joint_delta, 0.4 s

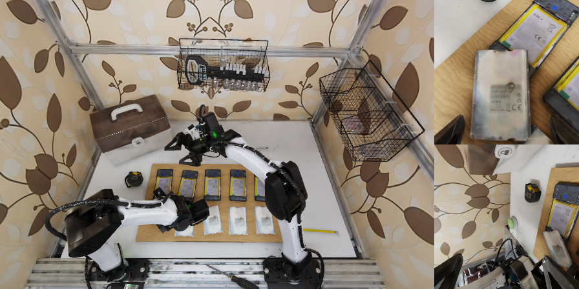R joints 37 118 103 -26 -48 58, 348 119 222, -6 89 -44, -2 -44 -90, 91. L joints -61 96 48 -49 -38 -105, 203 149 42, 49 39 -78, 65 -76 4, 90. Camera -123 -33 894, 61 0 -79, 0 -100 1

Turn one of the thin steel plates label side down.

R500500500500500500501 L508512475540515513501
